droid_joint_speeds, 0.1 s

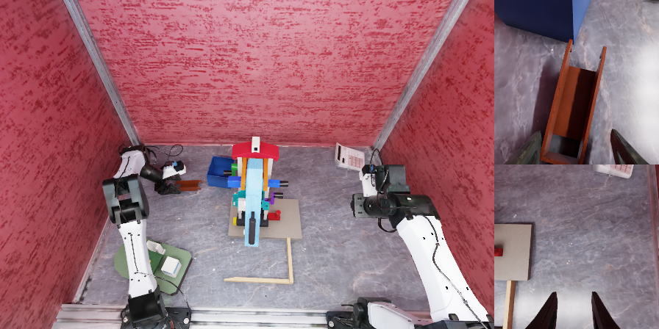R joints -1 66 66 -58 -1 0, 288 -307 225, 52 0 -85, 0 -100 0, 33. L joints 16 148 127 -75 39 97, 485 334 35, 10 -63 -77, -98 -19 2, 67. Camera -122 37 898, 65 1 -76, 2 -100 1

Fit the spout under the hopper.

[0.00, 0.00, 0.00, 0.00, 0.00, 0.00, 0.66, -0.05, -0.01, -0.13, 0.14, -0.01, -0.08, 0.30]
